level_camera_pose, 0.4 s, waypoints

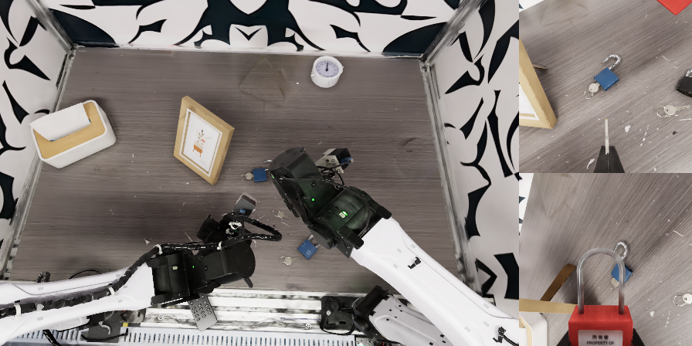R 65 597 208, -17 80 58, 50 58 -64, 38. L -39 659 139, 30 59 75, 85 19 -49, 2. Camera 777, 1 94 34, 100 -1 0
R516649302483580558550558436038 L490665285530559575585519451002

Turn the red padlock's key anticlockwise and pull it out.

R522658294508596528554519418000 L486675282506558581580546461000
